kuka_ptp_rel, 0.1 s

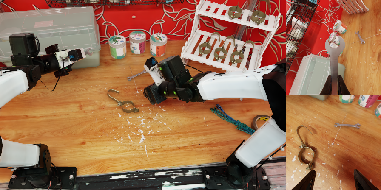R joints 44 84 43 -2 5 3, 298 -46 101, 59 43 -68, 60 -80 2, 65. L joints 5 67 39 3 40 73, 354 224 213, 74 -59 -32, -56 -28 -78, 10. Camera -254 -4 708, 65 -1 -76, 0 -100 1

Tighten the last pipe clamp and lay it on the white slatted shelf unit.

R: PTP_REL {A1 0.28, A2 1.79, A3 0.42, A4 0.92, A5 -1.42, A6 -1.13}
R: GRIP(69.8)
L: GRIP(0.0)
